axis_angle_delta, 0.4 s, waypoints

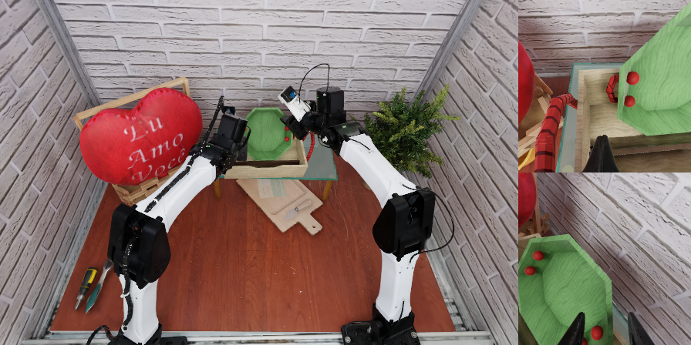R 568 -98 303, 78 49 -40, 62 -69 37, 39. L 511 77 241, 80 -7 -59, -8 -100 1, 0. Camera -129 61 883, 63 -7 -77, -7 -100 4

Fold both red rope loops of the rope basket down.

right position: -4.1 -1.9 0.0; rotation: 0.33 0.40 -0.85 18.4; gripper: 2.2
left position: 0.0 0.0 0.0; rotation: 0.33 0.09 0.94 0.1
